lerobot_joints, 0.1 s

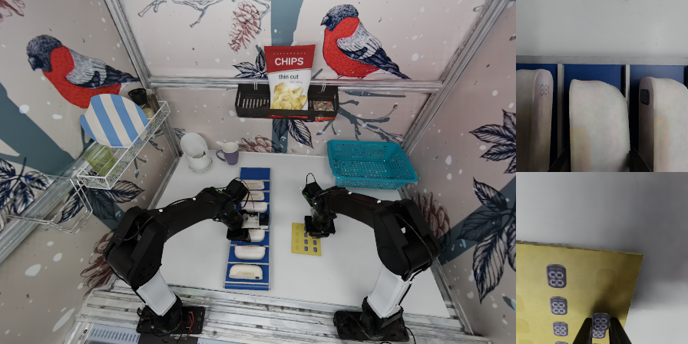R joints 24 103 65 -52 0 25, 281 -181 23, -2 1 -100, -2 -100 -1, 12. L joints -32 97 65 -46 21 57, 256 77 70, -4 -40 -92, -100 1 4, 38. Camera -102 9 802, 68 4 -73, 3 -100 -3
{"right_j1.pos": 23.5, "right_j2.pos": 103.3, "right_j3.pos": 64.6, "right_j4.pos": -51.8, "right_j5.pos": -0.2, "right_j6.pos": 24.9, "right_grip.pos": 13, "left_j1.pos": -31.9, "left_j2.pos": 97.0, "left_j3.pos": 64.9, "left_j4.pos": -46.3, "left_j5.pos": 21.1, "left_j6.pos": 56.7, "left_grip.pos": 43}

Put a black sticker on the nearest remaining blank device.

{"right_j1.pos": 20.3, "right_j2.pos": 94.3, "right_j3.pos": 69.0, "right_j4.pos": -59.1, "right_j5.pos": -6.5, "right_j6.pos": 0.4, "right_grip.pos": 8, "left_j1.pos": -31.6, "left_j2.pos": 90.1, "left_j3.pos": 68.9, "left_j4.pos": -52.0, "left_j5.pos": 22.1, "left_j6.pos": 61.9, "left_grip.pos": 29}
